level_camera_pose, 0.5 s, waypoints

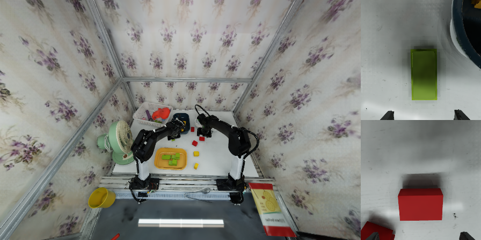R 211 784 506, 3 99 11, 99 -1 -13, 65. L -51 787 498, -10 93 34, 96 1 27, 49. Camera 854, 1 75 66, 100 -2 0
R553696376503599511599499487065 L487697374490593534596501527049

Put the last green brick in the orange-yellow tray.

R553702377503599510599498487065 L487704377490594534596501527049
